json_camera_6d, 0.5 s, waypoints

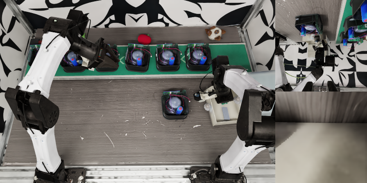R 379 26 914, 36 36 86, -9 -90 42, 17. L -81 -106 751, 79 34 51, 13 -90 41, 17. Camera 881, -2 -41 -91
{"right": {"position": [0.379, 0.026, 0.914], "rotation": [-0.927, 0.234, 0.293, -0.095, -0.902, 0.420], "gripper": 0.017}, "left": {"position": [-0.081, -0.106, 0.751], "rotation": [-0.596, 0.257, 0.760, 0.131, -0.904, 0.408], "gripper": 0.017}}

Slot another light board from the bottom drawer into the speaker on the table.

{"right": {"position": [0.381, 0.028, 0.917], "rotation": [-0.929, 0.221, 0.297, -0.081, -0.905, 0.418], "gripper": 0.015}, "left": {"position": [-0.081, -0.106, 0.751], "rotation": [-0.597, 0.254, 0.761, 0.129, -0.906, 0.403], "gripper": 0.017}}
